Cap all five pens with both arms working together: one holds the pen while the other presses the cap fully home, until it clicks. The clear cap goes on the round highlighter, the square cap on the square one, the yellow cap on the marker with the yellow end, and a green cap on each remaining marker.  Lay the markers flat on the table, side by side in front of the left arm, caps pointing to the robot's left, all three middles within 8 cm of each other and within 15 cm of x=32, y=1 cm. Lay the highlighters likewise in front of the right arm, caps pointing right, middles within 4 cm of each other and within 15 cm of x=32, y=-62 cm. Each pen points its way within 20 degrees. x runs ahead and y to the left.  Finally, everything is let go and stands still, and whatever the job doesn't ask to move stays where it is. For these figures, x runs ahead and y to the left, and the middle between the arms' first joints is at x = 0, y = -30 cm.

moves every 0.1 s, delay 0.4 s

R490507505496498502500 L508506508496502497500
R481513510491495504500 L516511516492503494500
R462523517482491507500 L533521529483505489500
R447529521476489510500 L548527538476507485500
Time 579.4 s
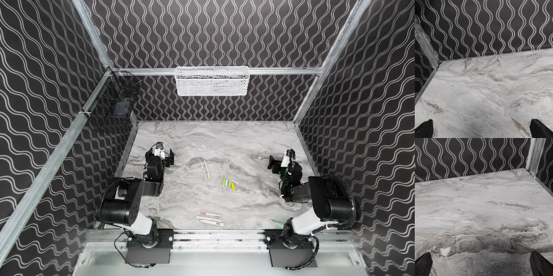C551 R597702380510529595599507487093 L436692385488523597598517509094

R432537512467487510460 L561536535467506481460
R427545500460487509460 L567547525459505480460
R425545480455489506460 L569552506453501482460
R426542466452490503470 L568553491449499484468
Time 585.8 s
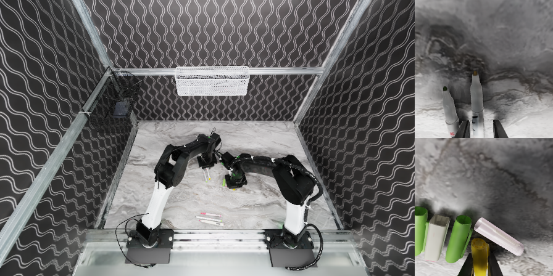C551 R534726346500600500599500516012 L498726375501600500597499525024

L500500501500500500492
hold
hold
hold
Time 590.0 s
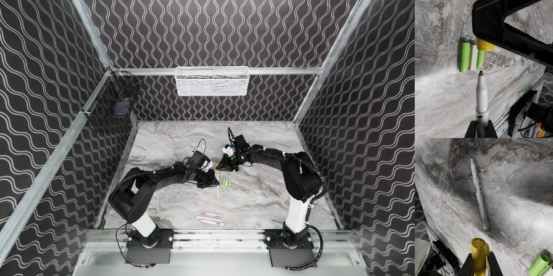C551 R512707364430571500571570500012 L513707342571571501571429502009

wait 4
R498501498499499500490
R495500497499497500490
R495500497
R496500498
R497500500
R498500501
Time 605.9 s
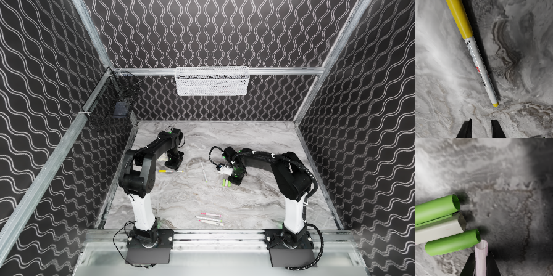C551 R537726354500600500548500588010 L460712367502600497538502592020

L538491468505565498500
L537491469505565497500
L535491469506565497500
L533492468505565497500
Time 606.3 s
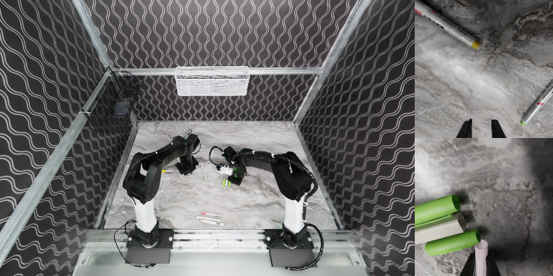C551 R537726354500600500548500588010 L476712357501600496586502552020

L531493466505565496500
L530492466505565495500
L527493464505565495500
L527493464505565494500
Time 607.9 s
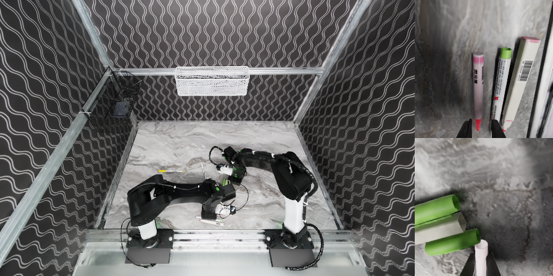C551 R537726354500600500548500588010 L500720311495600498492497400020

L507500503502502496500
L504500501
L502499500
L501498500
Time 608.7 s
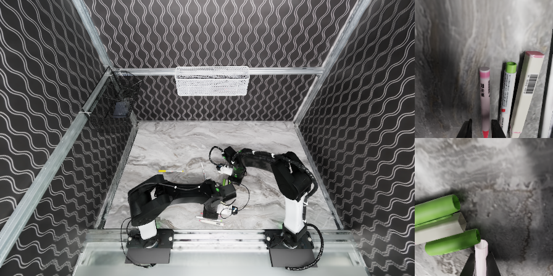C551 R537726354500600500548500588010 L503721312500600500487500401020

L500498500
L500498500
hold
hold
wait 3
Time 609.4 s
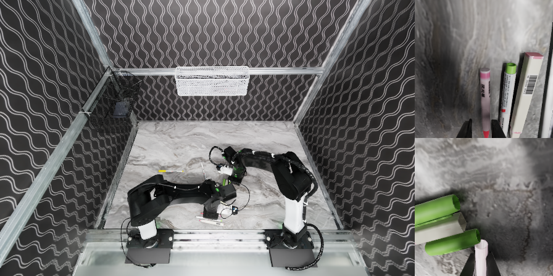C551 R537726354500600500548500588010 L504721312500600501487501401020

R499494502 L499502499499499501500
R497488504 L499505499
R495475506 L499507499
R493461510 L499510499
R497453505 L500511499
R504452496 L501512500
R507463490 L501513500
R505468493 L501515500
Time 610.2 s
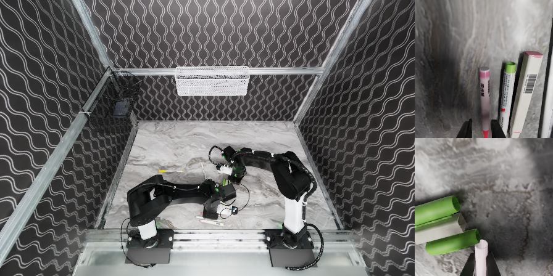C551 R536724355501600500548500588010 L503721312500600501487501401020

R502474498 L500513499
R500478500503500502491 L500511499
R499478501503500502491 L501508500
R499478501503500502491 L501508499
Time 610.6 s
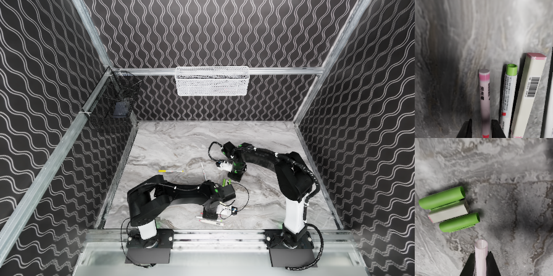C551 R537718354502600498548501588010 L503722312501600501487501401020

R499480502503500502491 L500508499
R498485503503500502491 L500508499
R498493503 L500506499
L500503500
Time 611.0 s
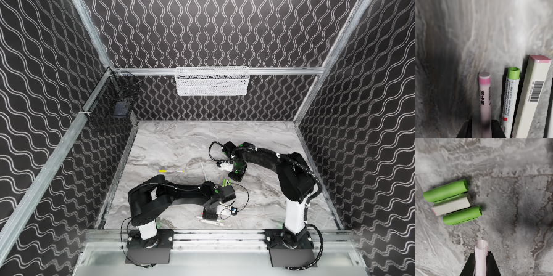C551 R537716354502600498548501588010 L503723312501600501487501401020

hold
hold
hold
hold
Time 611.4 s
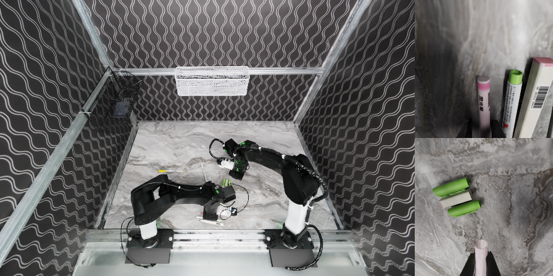C551 R537711354500600501548499587010 L503725312500600500487500401020

L501501500
L501502500
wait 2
L500500500500499500480
L500500500500499500480
L500500500500499500493
L500500500500500500493
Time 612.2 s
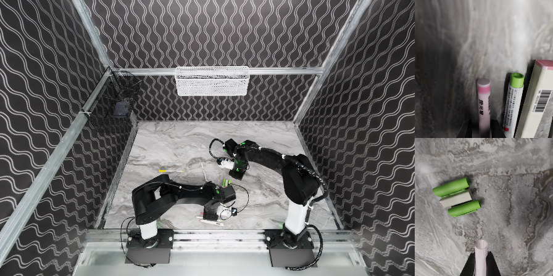C551 R537711354500600501548499587010 L503726312499600500488500401020

L500500500500500500493
hold
hold
hold
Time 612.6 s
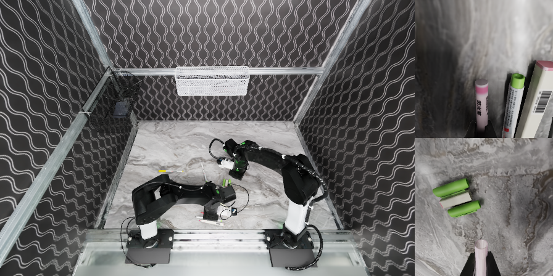C551 R537711354500600501548499587010 L503726312500600500489500401008

hold
L502494501
L504488502
R503498494497508505491 L507474503
R505494490496516511491 L510462504
R508489481492528520491 L507456503
R511481475490537527491 L501455501499499500493
R506473472488542532491 L495456510495486497493
R499471471487544535491 L494457520490473493493
R491475471484543537491 L494466533486460488493
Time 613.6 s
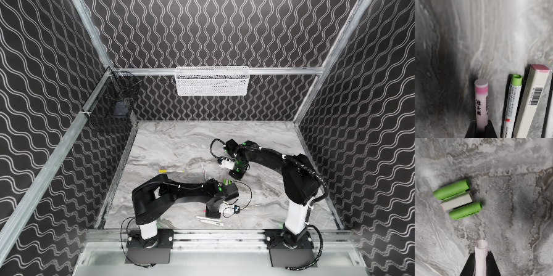C551 R537712354498600500552502585010 L506722313500600500489500401008

R486477471482542538491 L495475538483453486493
R470482477481538537491 L495483539482451483493
R456485483481534535491 L499485541482451481493
R438494494486523528491 L499485546482451478493
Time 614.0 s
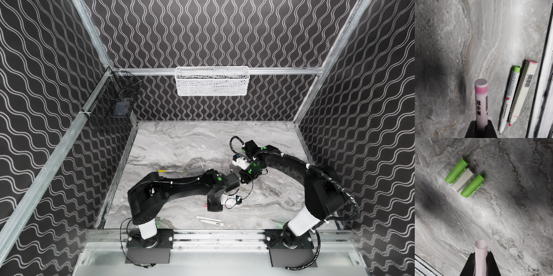C551 R543707346473596496578524557010 L508711316503600497498497400008

R426500501492514520491 L497486549482451477493
R427501506497508515491 L493487551481451476493
R435503509500506512491 L491489552480452475493
R454498516502506510491 L498492554480453474493
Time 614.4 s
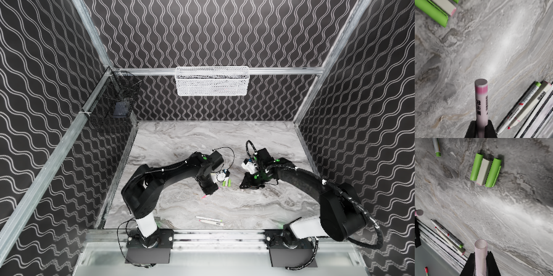C551 R538705336443582498581557511010 L503707333523596486552476418008

R467493522504505508491 L505495556480455473493
R479488522505504507491 L530500542485467477493
R486488516506502506491 L550503528490478482493
R491490509505501505491 L555502512495489487493
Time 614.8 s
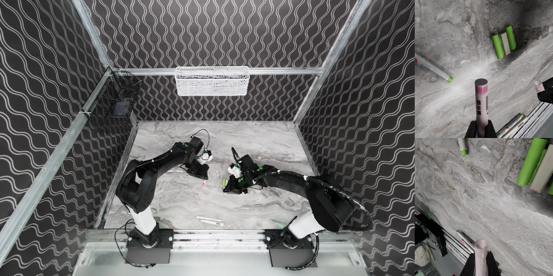C551 R519709334435576494576565501010 L497704350549586490578451461008

R493492505504500504491 L550500505499494490493
R494493508504500504491 L530495506501496493493
R494493512504499504491 L516493508502497495493
R495493513503499503491 L507494507502498496493
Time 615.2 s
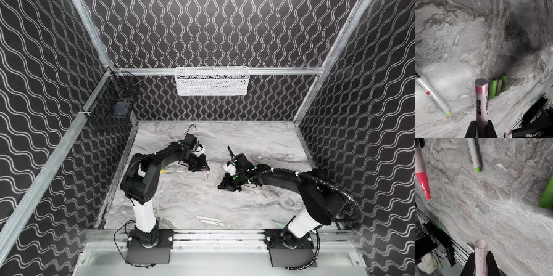C551 R513709338432574498574568498010 L503707362565576498576435498008

R496494514503499503491 L504495505502500497493
R497494510503498503491 L504496504502500497493
R499495505502498503491 L504496504502501498493
R498496502502498503491 L503496503502501498493
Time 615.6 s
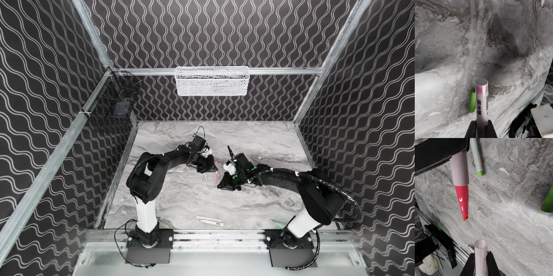C551 R513709339432573499573568498010 L512708363569573499573431502008

R498495502502498503491 L503497502
R498495502502498503491 L502496502
R498495502502498503491 L502497502
R498495501502498503491 L501498501
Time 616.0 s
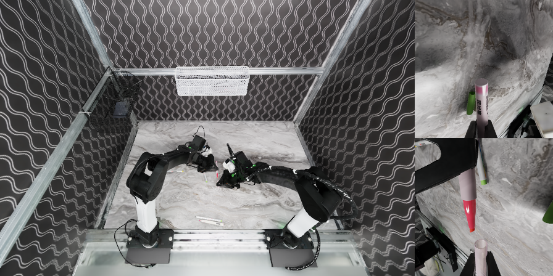C551 R512708342432573500573568498010 L512708363569572500572431503008

R498496501502498502491 L501498501
R499497501 L501498501
R499497501 L500498501
R499498501
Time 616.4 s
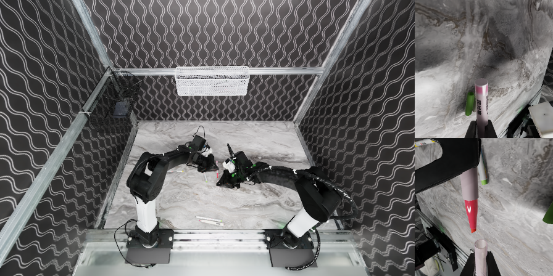C551 R512708342431573500573569499010 L512707364570571500571430502008

hold
hold
hold
hold
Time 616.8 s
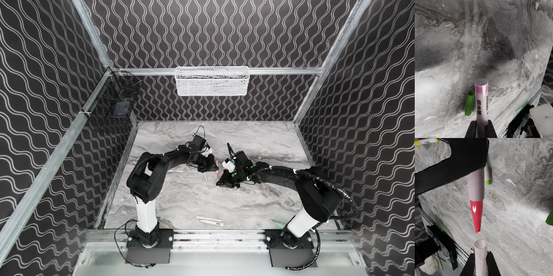C551 R512708342430572500572570501010 L513707364570571501571430502008

R500498502
R500498503
R500499503
R501501503
R502502503
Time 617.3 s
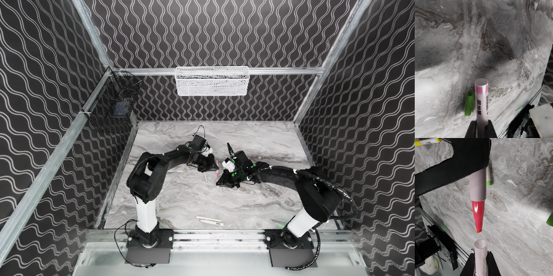C551 R511707342430571500571570501010 L513707364570571501571430501008

R502503504
R502504505
R502504505
R502504506
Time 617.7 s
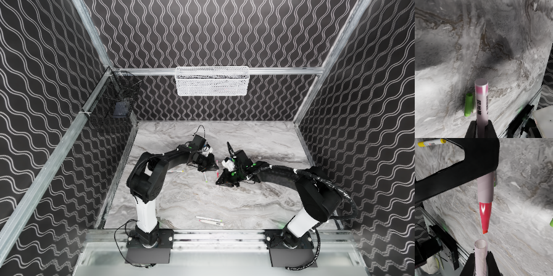C551 R511706343429571500571571502010 L513707364570571501571430501008

R503504507
R503505508
R503505509
R503504510500502498491 L500501498
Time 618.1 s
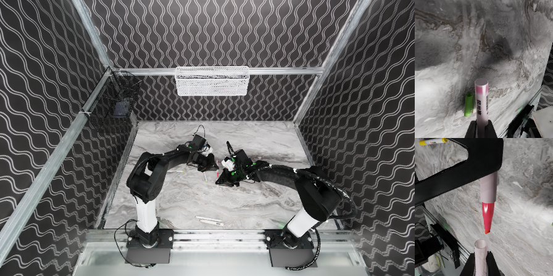C551 R511706343429570499570571502010 L513707364570571501571430501008

R503504512501503498491 L500501498
R503503511501503498491 L500501498
R503503511502503498491 L500501498
R503503511502503498491 L500501497
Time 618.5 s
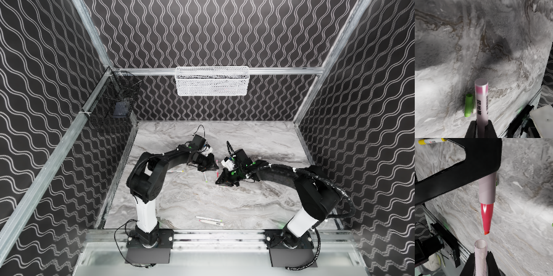C551 R511706343429570497570571501010 L513707365570571501571430501008

R503503511503503498491 L500501498
R503504511503503498491 L500501498
R503504511503503498491 L500501498
R503503511503503498491 L500501498
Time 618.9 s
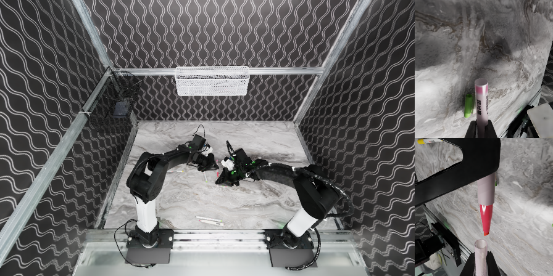C551 R511706343429570496570571501010 L513707365571571502571429500008

R502501509503502499491
R500500506 L501499498
R499501497 L499500503
R499501495 L498500504
R499501495 L498500504
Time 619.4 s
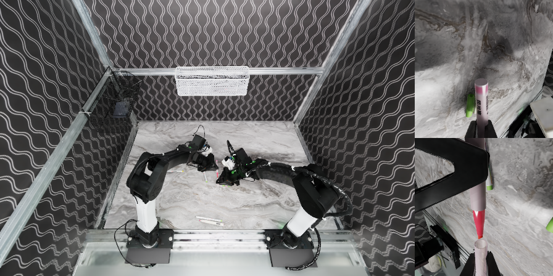C551 R511707346430571499571570500010 L512707364570571501571430501008

R499501496 L499500503
R500501496 L499500503
R500501496 L500500502
R500501496 L500500502
R500501497 L500500502
R500501497 L500500502
R500501497 L500500502
R500501497
R500501497
R500501497
R500501497
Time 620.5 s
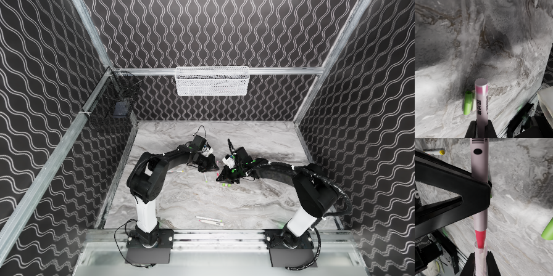C551 R512707347430571501571570500010 L513707363570571500571430501008

R500501497
R500501498
hold
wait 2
R500500501
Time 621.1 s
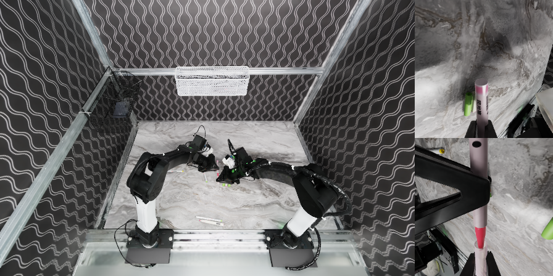C551 R512707347430571501571570501010 L513707364570571500571430500008

R500500504
R500500508
R500500512
R500499517
R500498518 L501498500
R500498519 L502498494
R500498521 L502498489
R501498519 L501498487
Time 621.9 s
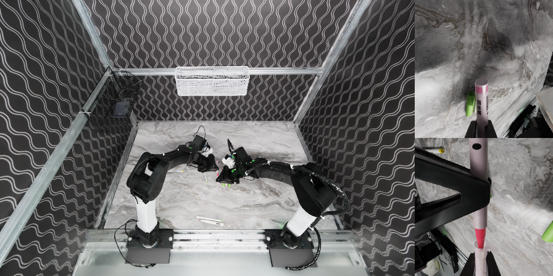C551 R511708348430571500571570501010 L513707364569572501572431501008

R501496521 L502495485
R502494522502504500491 L504492486501503498493
R503493522502505500491 L505492487502504498493
R503494522502506500491 L506493487501506498493
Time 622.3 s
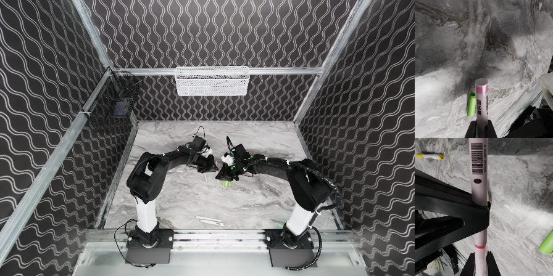C551 R511708351430571498571570501010 L512708364569572501572431502008

R503494522502507500491 L506493487501506498493
R503495522502507500491 L506494487501506498493
R503495522502507499491 L506494487501506498493
R503495520502507499491 L506495487501506499493
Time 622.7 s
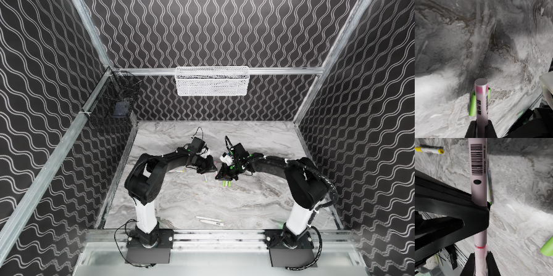C551 R510709351430571494571571504009 L511709363569572504572431506008

R503497518503506499491 L506496486500506499493
R503498517503506499491 L506497485499506499493
R503498517503506499491 L506498485499506499493
R503498508503506499491 L506498493499506499493
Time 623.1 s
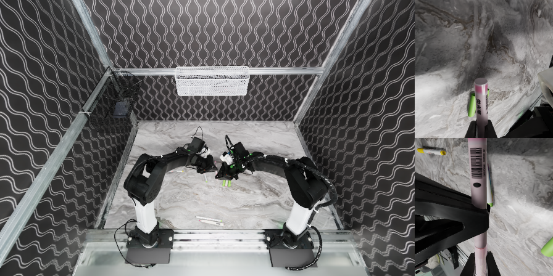C551 R510708351429570494570571503009 L511708364569572505572431505008

R503498499503506499491 L506498502499506499493
R503499493503506499491 L506498508499506499493
R504499487502506498491 L506498514498506498493
R504501487501504497491 L505500512498504498493
R503503487500501497491 L502502510497501499493
R501503491 L500502504
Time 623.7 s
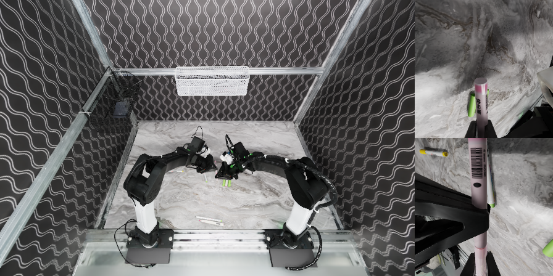C551 R510707352428570495570572503010 L511707364569572505572431503008

R501503497500498498491 L499502499498498499493
R501503497501498498491 L499502500498498499493
R501503497501498498491 L498502500498498499493
R500501496501497498491 L498501501498498500493
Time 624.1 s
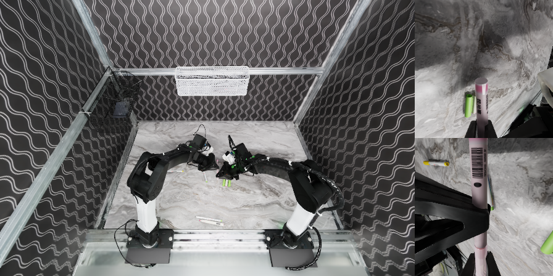C551 R511706353428570501570572498010 L513706365570572501572430498008

R500501496501498498491 L498501501498498500493
R500501496501498498491 L498501501
R500501497 L498501501
R501501497 L498501501
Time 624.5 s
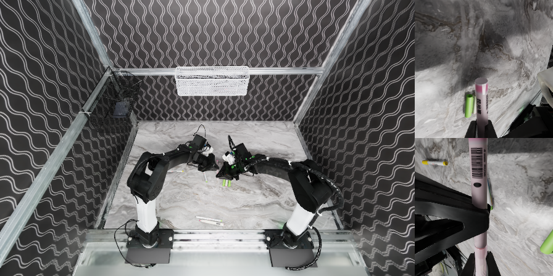C551 R511707352429570501570571498010 L513707364570571501571430499008

R501501497 L498501501
R501502497 L498501501
R501501497 L498501501
R501501498
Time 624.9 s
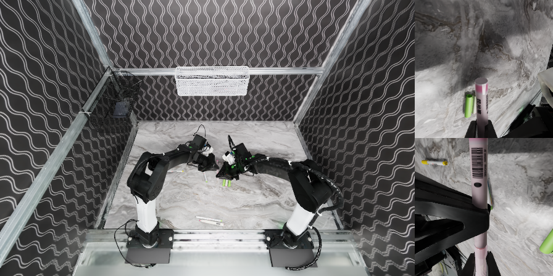C551 R511707353429570501570571499010 L513707365570571501571430499008

R501501498
R501501498
R501501498
R501501498
R500501498
R500501498 L500500500499499500529
R500501498 L500500500499499500529
L500500500500500500521
R499498499498501502491 L500501502
R499498499497501502491 L500501503504501500500
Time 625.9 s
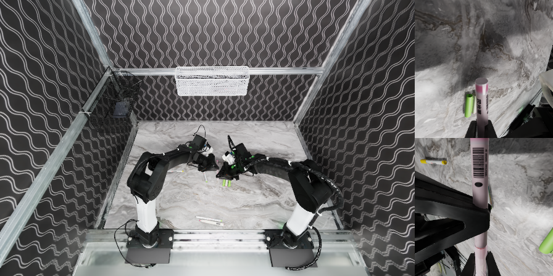C551 R511707352430571501571570500010 L513707364570571501571430500012

R499498499497501502491 L500501503504501500500
R499498499498501502491 L494495503504501500500
R499498499498501502491 L488489503503501500500
R507500506504498499491 L481480503503501500500
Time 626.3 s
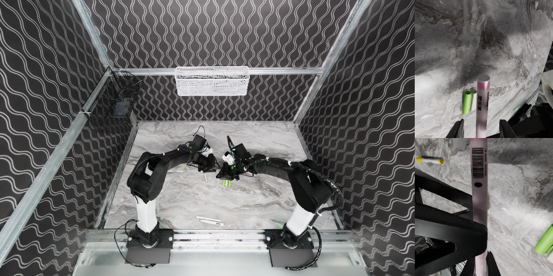C551 R512708352431572501573569502010 L513707363571571499571429504036

R515503513509495496491 L475473501
R531506523519488489491 L489480490504507503500
R545509532526482484491 L505490481506513506500
R556510537531476478491 L522503464510524511500
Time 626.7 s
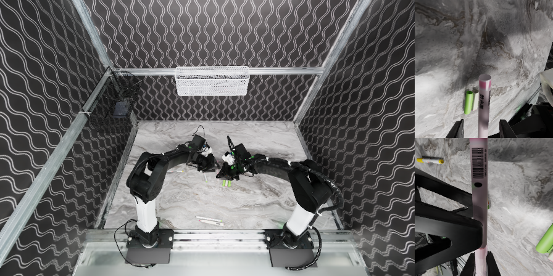C551 R512708352431572501572569501010 L512707364571571500571429503036

R562512536533471474491 L531511451514532516500
R567514529530466470491 L531514441518539519487
R571516523526462467491 L526516438521543521487
R574515517521459466491 L517517437524546521493
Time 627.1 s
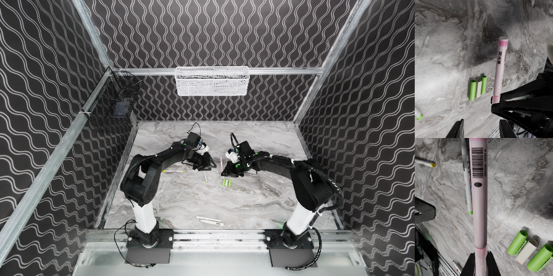C551 R518709356434575504575565514010 L507702363569572500572431500036

R576514512517457465491 L509517437525549522500
R578513504512455466491 L501515440525550521500
R578511499507453466491 L497511444525552520500
R578510493502451467491 L491510449525552519500
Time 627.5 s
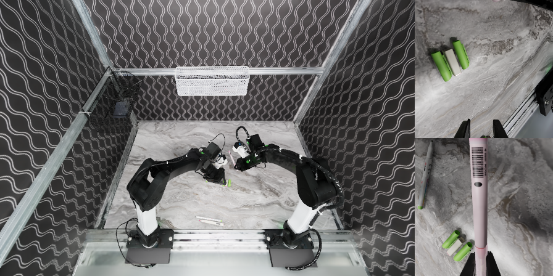C551 R537710368450585515578537550010 L519705342555582485573443463024

R578510488498449468491 L487510451525553519500
R573514482493451472491 L484516459523550518500
R568518479489453475491 L483520466522547517500
R548525481489464481491 L485527483517533514500
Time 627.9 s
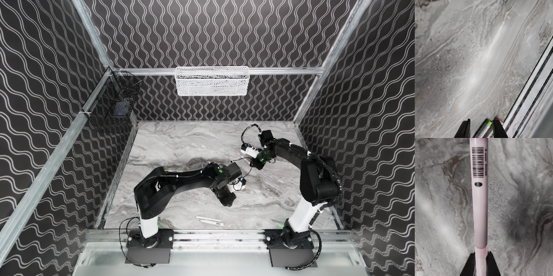C551 R559711373470594516560505580010 L524709319531593481548468419023

R531529483490474487491 L486535496512521511500
R517527486492484491491 L487530505508510509500
R510525488493490494491 L491521509506504506500
R508522490494494495491 L496510508505502504500
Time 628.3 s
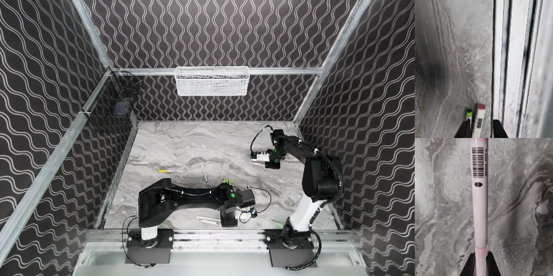C551 R583714372491599509517493598010 L523712299510599492496493400023

R507520491495497496491 L496508507504501504500
R507519491495498496491 L495508506503501504500
R507518490494498496491 L495508505503501504500
R507516490494498496491 L495507504503501504500
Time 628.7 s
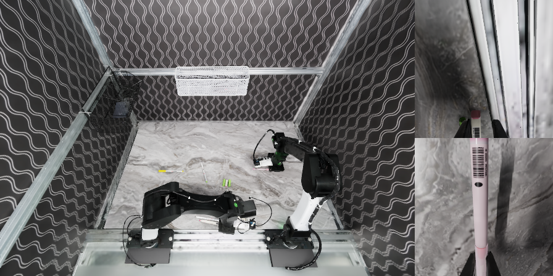C551 R587719370497600505501495600010 L521718297503600497484497401023

R507515490494499496491 L496505503502500503500
R506513489494499497491 L497502502
R506512488493499497491 L498501501
R506511488493499497491
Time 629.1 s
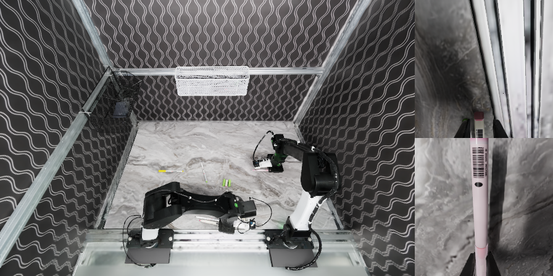C551 R587722371497600506499494600010 L521719298502600499483499401023

R506511487493499497491
R506510487493499497491 L498500499
R506510488493499497491
R505509488494499497491
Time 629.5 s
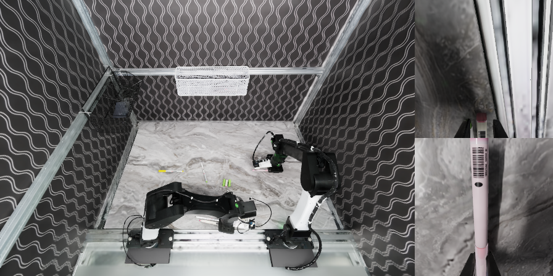C551 R587723371497600506499494600010 L520720299501600500483500401023

R504505490495499497491
R502501493497500498491
R502501494
R502501494
R501500497
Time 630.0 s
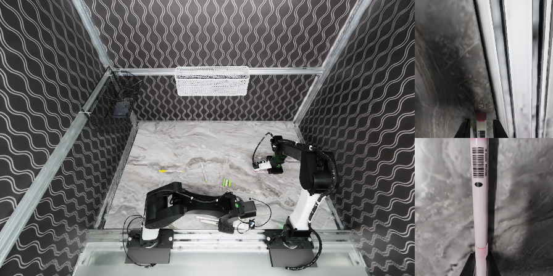C551 R588725370499600503498497600010 L520720299500600500483500401023

hold
hold
hold
hold
